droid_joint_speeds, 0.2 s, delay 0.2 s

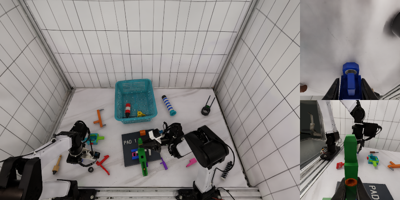R joints 26 104 27 77 -76 -5, 208 -19 153, -21 98 -1, 98 21 7, 14. L joints -5 76 36 -51 -17 85, 181 335 33, 0 28 -96, -100 1 1, 32. Camera -123 -60 886, 65 0 -76, 0 -100 0

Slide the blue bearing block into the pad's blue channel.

[0.00, 0.00, 0.00, 0.00, 0.00, 0.00, 1.00, 0.00, -0.02, -0.01, 0.00, 0.00, 0.01, 1.00]
